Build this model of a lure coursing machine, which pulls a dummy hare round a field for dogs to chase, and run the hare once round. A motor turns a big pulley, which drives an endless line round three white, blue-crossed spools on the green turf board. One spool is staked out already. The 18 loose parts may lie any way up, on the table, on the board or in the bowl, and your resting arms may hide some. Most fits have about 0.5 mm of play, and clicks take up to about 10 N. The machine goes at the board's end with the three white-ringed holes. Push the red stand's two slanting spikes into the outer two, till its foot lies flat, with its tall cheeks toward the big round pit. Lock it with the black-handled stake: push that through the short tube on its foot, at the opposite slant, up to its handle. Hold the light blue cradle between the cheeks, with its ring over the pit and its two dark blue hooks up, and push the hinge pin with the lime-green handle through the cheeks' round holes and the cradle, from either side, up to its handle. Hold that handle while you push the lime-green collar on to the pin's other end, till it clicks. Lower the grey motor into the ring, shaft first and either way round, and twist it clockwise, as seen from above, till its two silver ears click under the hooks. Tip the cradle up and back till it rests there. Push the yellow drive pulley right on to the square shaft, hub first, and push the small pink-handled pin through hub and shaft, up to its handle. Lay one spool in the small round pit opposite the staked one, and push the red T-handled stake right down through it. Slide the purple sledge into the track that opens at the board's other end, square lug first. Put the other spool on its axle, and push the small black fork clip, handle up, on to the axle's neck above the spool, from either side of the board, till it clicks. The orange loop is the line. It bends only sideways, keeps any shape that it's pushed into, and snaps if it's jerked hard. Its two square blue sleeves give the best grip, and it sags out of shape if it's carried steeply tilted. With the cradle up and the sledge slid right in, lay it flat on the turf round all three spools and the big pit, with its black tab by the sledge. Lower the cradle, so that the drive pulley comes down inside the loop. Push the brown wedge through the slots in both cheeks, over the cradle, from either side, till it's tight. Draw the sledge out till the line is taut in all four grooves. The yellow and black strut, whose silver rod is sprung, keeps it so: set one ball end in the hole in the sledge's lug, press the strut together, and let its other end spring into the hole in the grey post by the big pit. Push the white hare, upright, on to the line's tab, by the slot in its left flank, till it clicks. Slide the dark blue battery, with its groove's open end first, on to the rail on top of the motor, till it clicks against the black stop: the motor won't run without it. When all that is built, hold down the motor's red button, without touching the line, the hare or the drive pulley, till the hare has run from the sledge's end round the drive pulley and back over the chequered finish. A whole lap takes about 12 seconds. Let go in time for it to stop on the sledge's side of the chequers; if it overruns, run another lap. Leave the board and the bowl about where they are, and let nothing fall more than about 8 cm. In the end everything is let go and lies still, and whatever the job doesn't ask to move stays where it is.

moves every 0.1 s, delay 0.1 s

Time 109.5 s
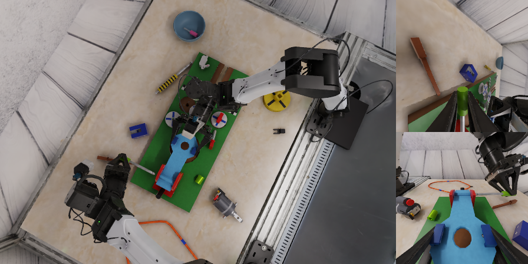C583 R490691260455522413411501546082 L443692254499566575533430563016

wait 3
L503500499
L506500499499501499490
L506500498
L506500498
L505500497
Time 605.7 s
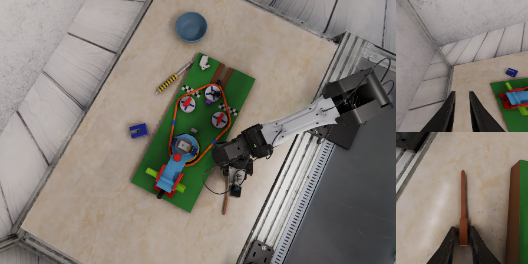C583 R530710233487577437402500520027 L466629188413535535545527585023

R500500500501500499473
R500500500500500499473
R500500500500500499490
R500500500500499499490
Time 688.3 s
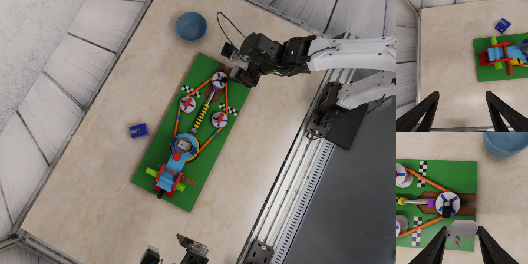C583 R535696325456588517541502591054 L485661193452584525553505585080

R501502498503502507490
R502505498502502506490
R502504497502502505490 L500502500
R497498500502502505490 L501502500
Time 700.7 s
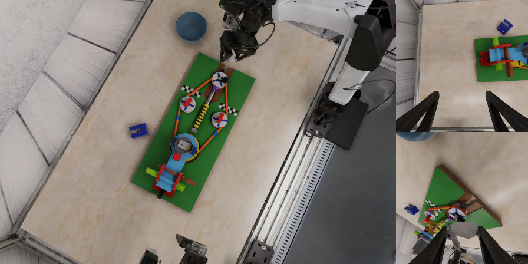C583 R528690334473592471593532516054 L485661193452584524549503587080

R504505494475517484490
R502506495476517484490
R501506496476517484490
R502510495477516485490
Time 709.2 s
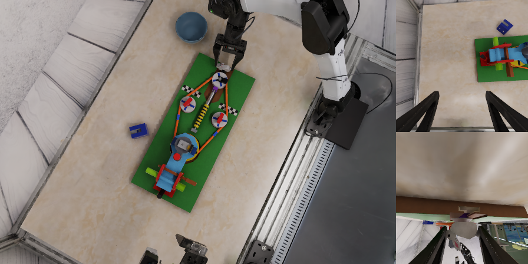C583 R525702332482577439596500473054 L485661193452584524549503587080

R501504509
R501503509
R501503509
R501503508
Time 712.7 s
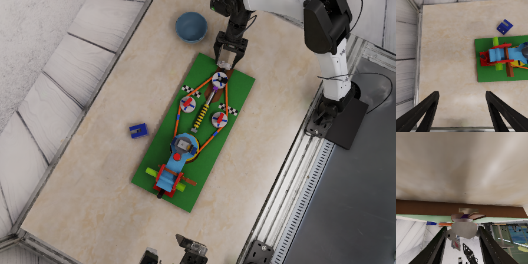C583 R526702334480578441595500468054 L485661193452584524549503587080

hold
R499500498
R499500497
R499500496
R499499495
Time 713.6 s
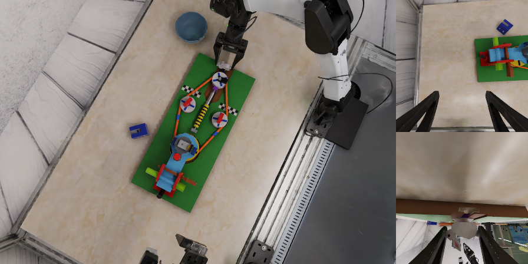C583 R525702333479578441595500467054 L485661193452584524549503587080

R499500498
R499500498
R500500498
R500500498
R500500498
hold
R499499498
R498499497
R498499495
R497499494
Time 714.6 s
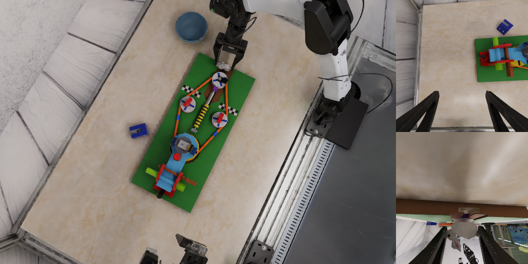C583 R525702333480578441595500468054 L485661193452584524549503587080

R497499493
R497499494
R498499497
hold
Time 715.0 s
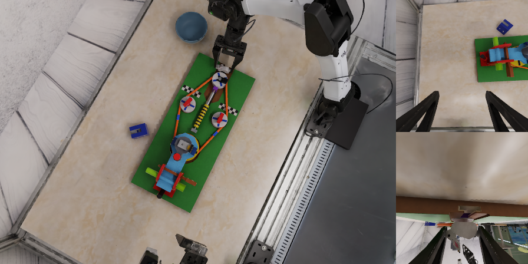C583 R525702331480579442595500468054 L485661193452584524549503587080

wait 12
R500500501
R501500502
R500500502499500500518
R500501502499500500518
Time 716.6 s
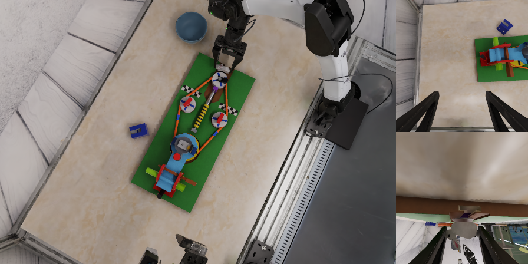C583 R525702331480579441595500468054 L485661193452584524549503587080

R500501502500500500516
R503503504
R505505506503499497500
R505505506503499497500
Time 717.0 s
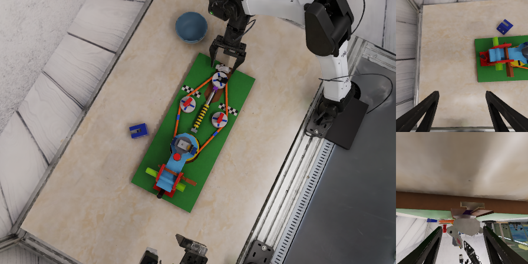C583 R524701330477576439594501467070 L485661193452584524549503587080

R504505506503499497500
R504504505503499498500
R502503503
R501503502
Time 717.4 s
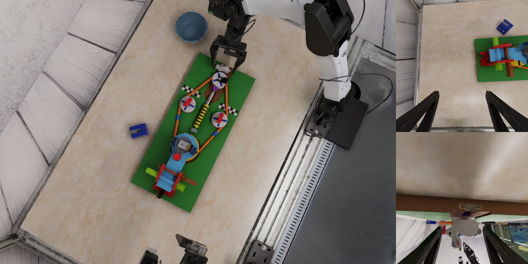C583 R524702330479578441595501468070 L485661193452584524549503587080

R500502501
hold
hold
hold
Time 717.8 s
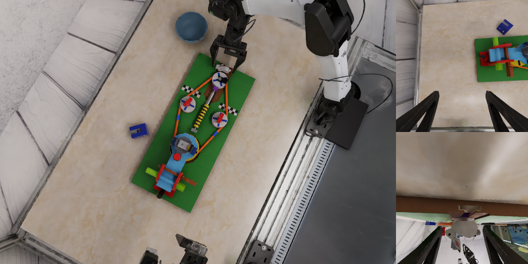C583 R525702331480579441595501468070 L485661193452584524549503587080

hold
R504489503502497501500 L489498510501502501500
R509476506505495503500 L478496520502505501500
R509475506505495503500 L476495522502506502500
R514470504508494505500 L471492528503507503500
R515465501511492507500 L470490532503509503500
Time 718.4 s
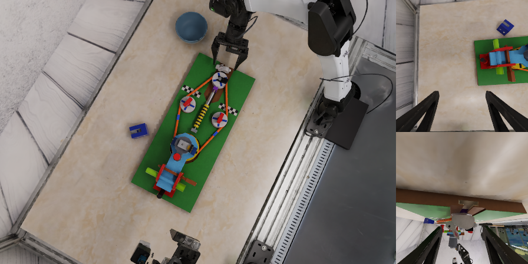C583 R526699332481580443596503472070 L480663196454585525551503586080

R517464499513491509500 L467490536503510503500
R521470495514491508500 L465494539503510503500
R522479492513491507500 L468496539503510502500
R520486492513491507500 L469496539503511502500
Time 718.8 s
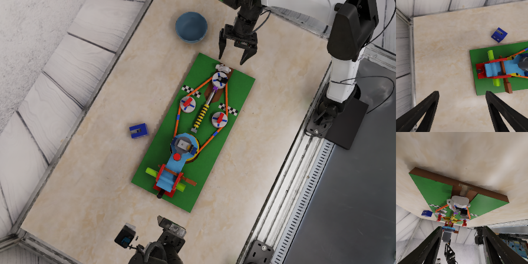C583 R530688332478585452597515481070 L471662206455585529558502582080

R517488493514490508500 L469497540503511502500
R516487493515490508500 L470499541503512502500
R514487493516490509500 L472500542503512502500
R514487493516490509500 L474502543504512502500
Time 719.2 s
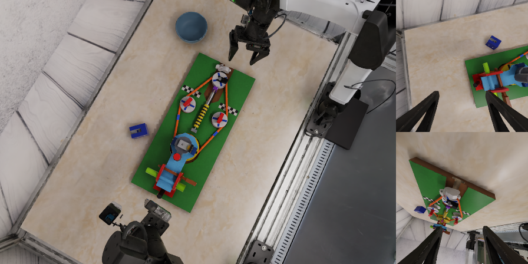C583 R537683329477589460597522491070 L462663217458584534565502576080

R514488493516490509500 L476504544504513502500
R513488494516490509500 L477505544504513502500
R513488494516490509500 L478508545504514502500
R513488494516490509500 L480510546504514502500
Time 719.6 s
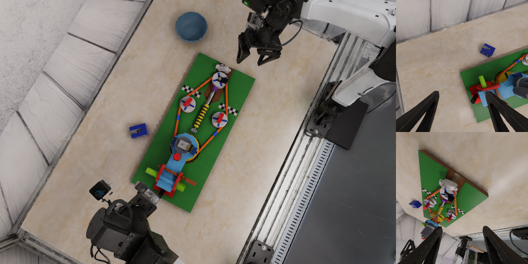C583 R543678326473592470595529504070 L454666229462583540573501568080

R513489494516491509500 L482511546504514503500
R514488494516491509500 L486514546504515503500
R514488494517491509500 L488517546505515503500
R513488495517492509500 L490519545505516503500
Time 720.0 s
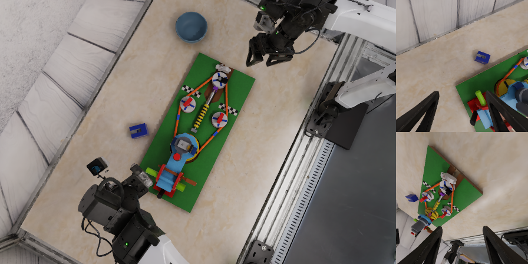C583 R549674323469593480592535517070 L450670242466582547581501559080

R513488494517492509500 L493522544505516503500
R512489494516492509500 L496525544505516503500
R511489495516492508500 L499526542505516503500
R510490496515493508500 L502528539505515502500
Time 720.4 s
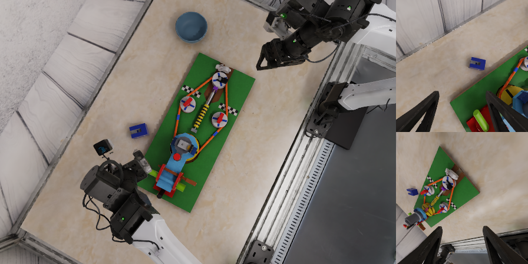C583 R554669319462592490587539530070 L449679253472580553588500547080

R508492497513494508500 L504529535505514502500
R507494497511495507500 L504528531505512502500
R502496500508497506500 L503521524504509502500
R498499502506498504500 L504522519503508500500
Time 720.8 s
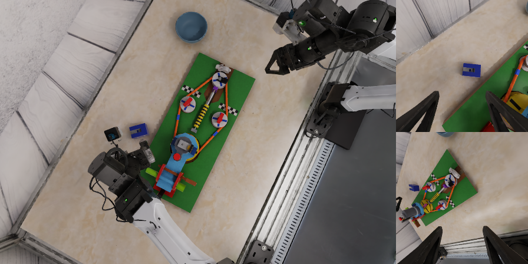C583 R558666317458591497583540538070 L450686261476579557593501537080

R496502503504499503500 L505524515502507499500
R495503503503499502500 L506527513501506499500
R494503503503499503500 L507527512501506498500
R494502503503500503500 L507523509500505498500
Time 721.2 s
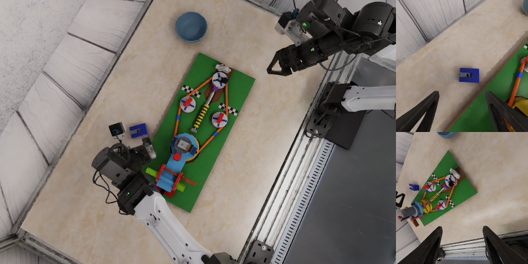C583 R559665317457590499582540541070 L451690266478577560595502532080

R495501502502500503500 L505520508500504498500
R496498502502500503500 L505520507500504498500
R497498502 L505521507500504498500
R498499501 L506523506500504497500
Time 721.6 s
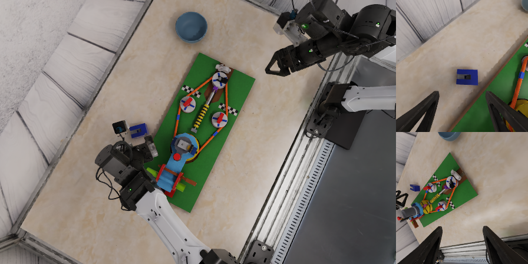C583 R558665317455589501581541542070 L451693268479576561595502530080

L507524506500504497500
L506521505500504497500
L506518504500503497500
L505515504500503497500
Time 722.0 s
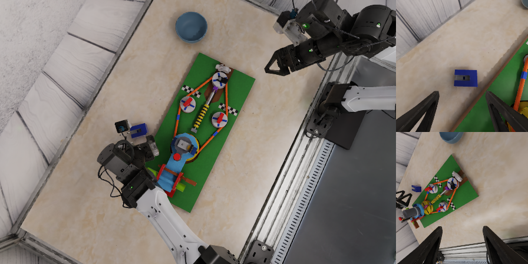C583 R557665318454589502581541542070 L452695269480576561596501529080

L504514503500503498500
L504514503500503498500
L504514503499502498500
L504513502499502497500
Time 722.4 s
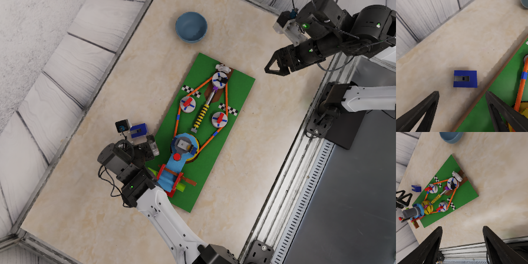C583 R557665317454589502581541542070 L452696269481576562596501528080

L504509501
L502503500
hold
L500498499
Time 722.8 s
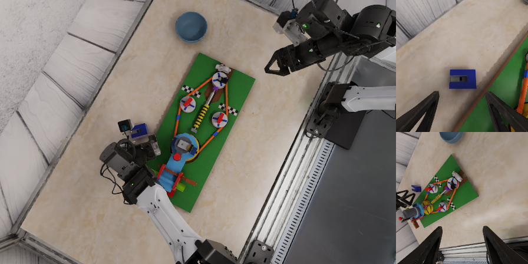C583 R557665317454589502581541542070 L453699270484577562596499527080

L499498499
L499498499
L499498499
L499498499
L499498499
L499498500
L499498500
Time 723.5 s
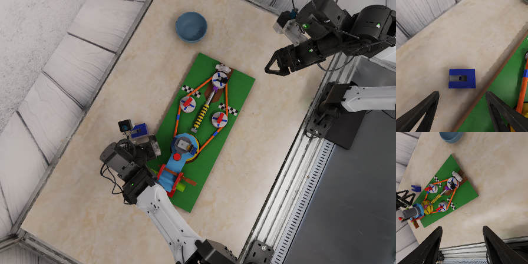C583 R558665317454589501581541542070 L454700270484577561596499526080

L499498500
L499497500
L499497500
L499497500
L499497501
L499498501
L499498501
L499498500
L497505507
L496511513501499501500
L495514514
L497522514
L499524512
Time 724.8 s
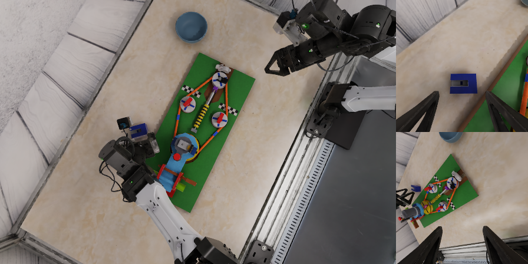C583 R558665317454589501581541542070 L452700272484576562597500526080

L497520511
L497516511
L496513510
L497513510
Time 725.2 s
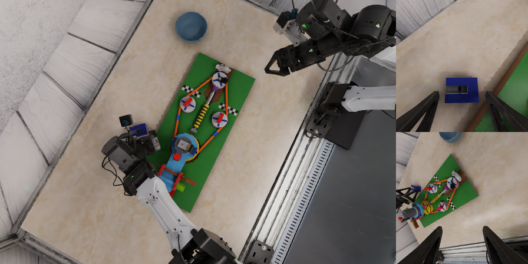C583 R558665317454589501581541542070 L452704275484577562597499526080

L497515509
L497517509
L498515507
L499512505
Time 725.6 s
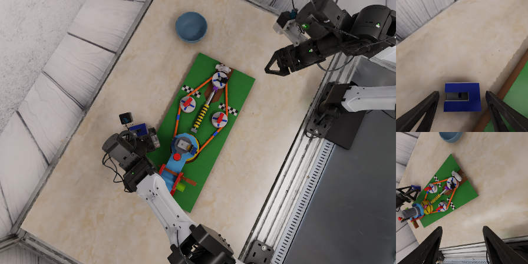C583 R558665317454589501581541542070 L452706277484577562597499526080

L499510504
L499508504
L499508504
L499508504
